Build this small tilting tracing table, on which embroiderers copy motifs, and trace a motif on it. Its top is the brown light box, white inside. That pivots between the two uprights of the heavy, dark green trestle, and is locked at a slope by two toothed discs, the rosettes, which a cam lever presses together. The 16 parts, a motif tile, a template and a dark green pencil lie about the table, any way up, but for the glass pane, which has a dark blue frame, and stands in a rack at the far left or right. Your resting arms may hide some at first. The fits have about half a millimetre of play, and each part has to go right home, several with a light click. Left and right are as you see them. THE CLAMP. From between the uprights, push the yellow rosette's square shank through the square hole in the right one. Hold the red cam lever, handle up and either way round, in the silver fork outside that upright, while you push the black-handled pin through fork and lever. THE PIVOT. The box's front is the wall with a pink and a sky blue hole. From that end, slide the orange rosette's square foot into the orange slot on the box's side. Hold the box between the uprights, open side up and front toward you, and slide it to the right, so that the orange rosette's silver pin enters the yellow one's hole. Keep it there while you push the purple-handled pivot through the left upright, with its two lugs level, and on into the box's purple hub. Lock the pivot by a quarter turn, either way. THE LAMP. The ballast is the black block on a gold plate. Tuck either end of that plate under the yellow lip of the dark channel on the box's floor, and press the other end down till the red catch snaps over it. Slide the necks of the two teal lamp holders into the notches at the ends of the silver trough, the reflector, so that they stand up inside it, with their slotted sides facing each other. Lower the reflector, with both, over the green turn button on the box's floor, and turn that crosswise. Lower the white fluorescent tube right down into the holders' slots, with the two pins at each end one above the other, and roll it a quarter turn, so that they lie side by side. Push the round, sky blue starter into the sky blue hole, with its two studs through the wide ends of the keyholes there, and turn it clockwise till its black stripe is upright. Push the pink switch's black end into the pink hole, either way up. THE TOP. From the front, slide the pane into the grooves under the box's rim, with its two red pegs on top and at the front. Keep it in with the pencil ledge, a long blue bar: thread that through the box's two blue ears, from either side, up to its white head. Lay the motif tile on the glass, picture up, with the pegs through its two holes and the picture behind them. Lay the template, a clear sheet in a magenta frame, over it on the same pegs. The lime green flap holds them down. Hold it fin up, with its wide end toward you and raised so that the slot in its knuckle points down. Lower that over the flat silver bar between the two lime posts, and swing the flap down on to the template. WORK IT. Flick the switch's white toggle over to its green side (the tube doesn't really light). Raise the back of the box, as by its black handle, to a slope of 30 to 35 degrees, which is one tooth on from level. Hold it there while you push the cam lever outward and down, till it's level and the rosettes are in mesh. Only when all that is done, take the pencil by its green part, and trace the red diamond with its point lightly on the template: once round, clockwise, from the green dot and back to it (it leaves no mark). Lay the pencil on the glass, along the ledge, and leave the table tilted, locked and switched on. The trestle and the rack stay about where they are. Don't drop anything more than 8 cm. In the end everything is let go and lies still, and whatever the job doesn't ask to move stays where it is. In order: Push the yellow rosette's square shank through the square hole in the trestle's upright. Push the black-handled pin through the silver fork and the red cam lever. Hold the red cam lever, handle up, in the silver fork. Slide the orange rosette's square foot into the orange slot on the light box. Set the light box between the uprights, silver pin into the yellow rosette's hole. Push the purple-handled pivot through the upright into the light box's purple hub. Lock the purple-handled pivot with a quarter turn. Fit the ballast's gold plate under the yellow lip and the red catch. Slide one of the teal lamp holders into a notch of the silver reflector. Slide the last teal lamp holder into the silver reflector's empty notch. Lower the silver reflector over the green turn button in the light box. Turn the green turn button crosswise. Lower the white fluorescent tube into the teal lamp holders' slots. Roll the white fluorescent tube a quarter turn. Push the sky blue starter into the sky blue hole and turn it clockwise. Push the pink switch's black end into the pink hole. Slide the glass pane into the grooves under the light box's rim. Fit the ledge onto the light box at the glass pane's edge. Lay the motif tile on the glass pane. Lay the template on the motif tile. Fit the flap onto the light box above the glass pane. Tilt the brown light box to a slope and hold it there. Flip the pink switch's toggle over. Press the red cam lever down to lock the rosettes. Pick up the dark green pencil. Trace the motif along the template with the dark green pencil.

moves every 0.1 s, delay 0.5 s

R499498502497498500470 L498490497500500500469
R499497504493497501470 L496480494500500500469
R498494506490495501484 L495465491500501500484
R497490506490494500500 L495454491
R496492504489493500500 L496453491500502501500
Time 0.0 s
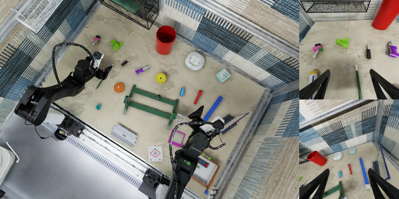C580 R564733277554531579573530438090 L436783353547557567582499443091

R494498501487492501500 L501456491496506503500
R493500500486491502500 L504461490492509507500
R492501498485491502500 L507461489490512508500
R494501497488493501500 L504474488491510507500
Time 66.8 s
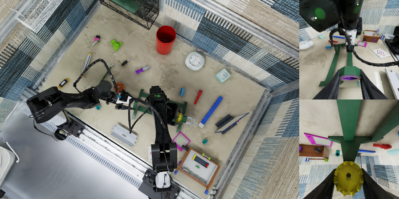C580 R540774273568571482528498596057 L482772291592528473472499404042

R505499499
R505499499
R504499499
R504499499
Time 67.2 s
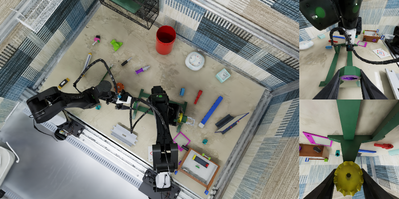C580 R540774273567571481529498596057 L482772291592528473472499404042

R504499499
R503499499
hold
hold
hold
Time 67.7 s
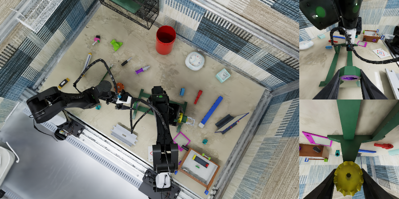C580 R541774273568571481528498596057 L482772291592528473472499404042

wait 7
R501499500500500499514
R501499500500500499510
R501499500500500499509
R492508501501501505500
R486515503501501508500
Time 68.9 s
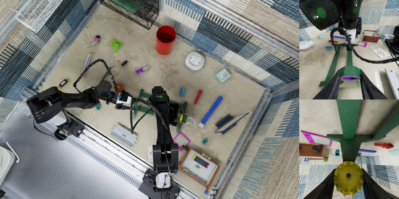C580 R541774273568571481528498596057 L482772291592528473472499404042

R486516503501502508500
R486515503501502508500
R487515503501502508500
R489513502501501507500
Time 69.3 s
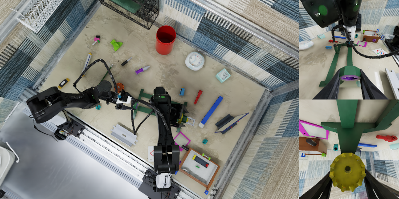C580 R546770272574564481527497596067 L482772291592528473472499404042

R493511502501501505500
R496508501
R498505500
R499504499
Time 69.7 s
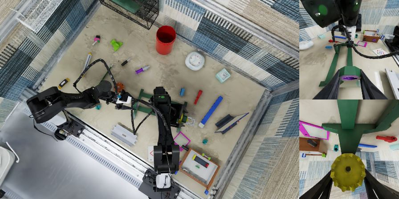C580 R544771272572567481527497596067 L482772291592528473472499404042

R500502499
hold
hold
hold
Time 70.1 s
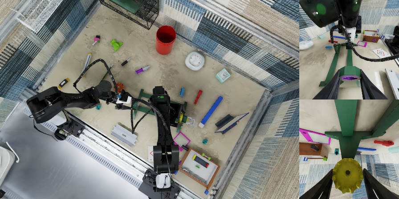C580 R542773273569570482529497596067 L482772291592528473472499404042

hold
hold
R495493501
R489487503
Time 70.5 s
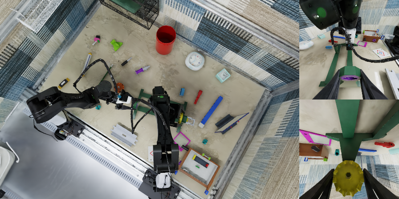C580 R542774272569570481528498596067 L482772291592528473472499404042

R483480505501501499500
R481475507502502500500
R485476504506506501500
R489480501508509502500
R495487497506508502500
R497491497504506502500
R498493498502504501500
R498493499502503501500
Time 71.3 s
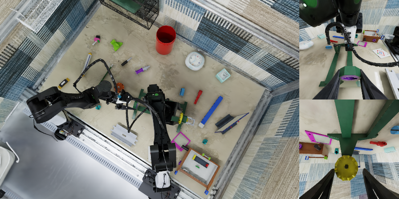C580 R537769276569570484527496596067 L482772291592528473472499404042

R499493500502502501500
R499494500
R499495500
R500496500
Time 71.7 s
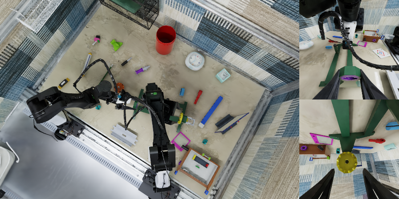C580 R535767275568572483532492594067 L482772291592528473472499404042

R500497499
R500498499
R500498498
R500498499
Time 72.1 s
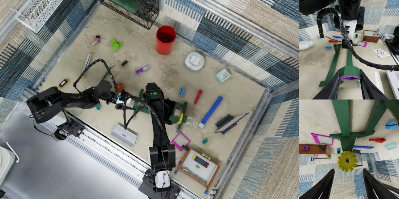C580 R535766275567572483533491594067 L482772291592528473472499404042

R501498499
R500498499
R500498499
R501498498
R501499498
R500498498
R498495501505504501467
R496491503510507502467
R494486505516511504483
R493483506520514505500
R493481507522515506500
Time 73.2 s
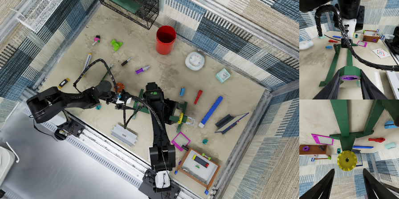C580 R535766276566573483534490594067 L482772291592528473472499404042

R493481508523516507500
R494483509523517508500
R494484511524518508500
R494486514525518509500
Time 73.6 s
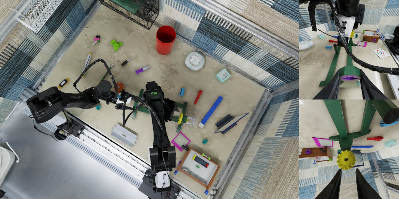C580 R533764277563576486542482589034 L482772291592528473472499404042

R496487516526518509500
R499488519527519510500
R500489523528519510500
R502491526529519510500
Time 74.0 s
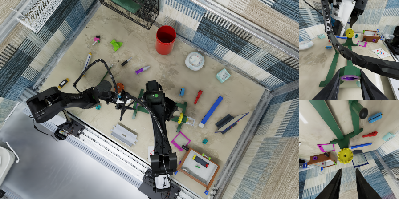C580 R531759278558581492553470579034 L482772291592528473472499404042

R503492529529519511500
R505494530530519511500
R507496530529519511500
R509499531529518511500
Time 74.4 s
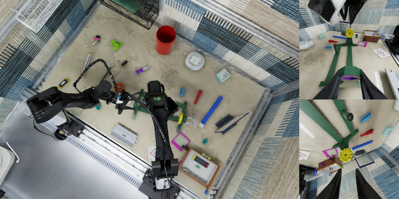C580 R529755278550587498569462561034 L482772291592528473472499404042

R511500533529518511500
R513500535529518511500
R516499537530518511500
R519499537531517510500
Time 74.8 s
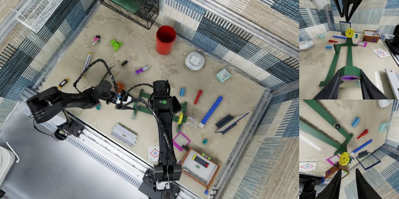C580 R530753282543590507581458542034 L482772291592528473472499404042

R521499537531517510500
R525498537532517509500
R527497539533517509500
R530497537534516508500
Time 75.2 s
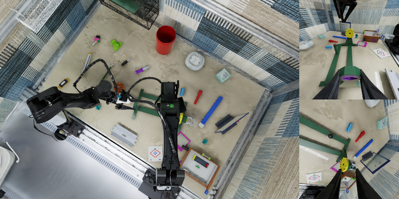C580 R534755285537592516590461519034 L482772291592528473472499404042

R532495537535516507500
R534494535536515506500
R536493535537515506500
R538496532538514505500
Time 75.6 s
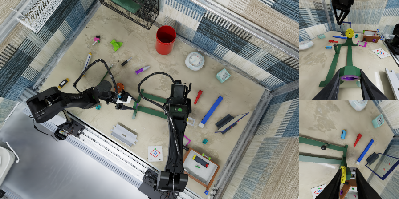C580 R540758289532591526595468496034 L482772291592528473472499404042

R537496531537513504500
R529490529532509501500
R521488529528506499500
R516487527525504497500
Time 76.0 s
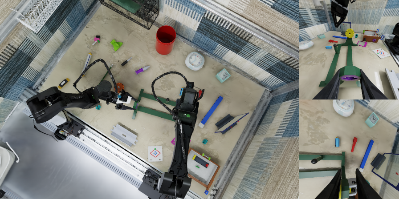C580 R550764292530586540594480472034 L482772291592528473472499404042

R514491522522503497500
R514492519519503497500
R514489518518503497500
R513488518517502497500
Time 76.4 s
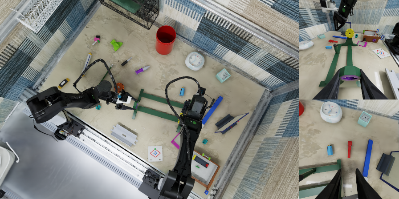C580 R558770293531581550590490458034 L482772291592528473472499404042

R512490517516502497500
R512492515515502497500
R512493515514502497500
R512492515513502497500
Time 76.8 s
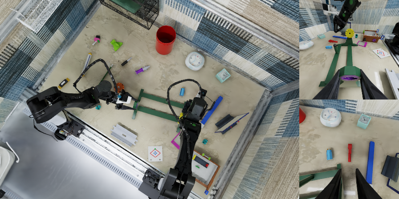C580 R559774295532576556589495455034 L482772291592528473472499404042

R511490515513502497500
R510491514512501497500
R509492513510501497500
R509491513510501498500
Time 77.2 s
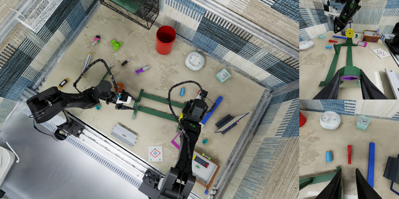C580 R560776296533574559589497454034 L482772291592528473472499404042

R509490513510501497500
R509491513510501497500
R508491512509501497500
R506492511508500498500
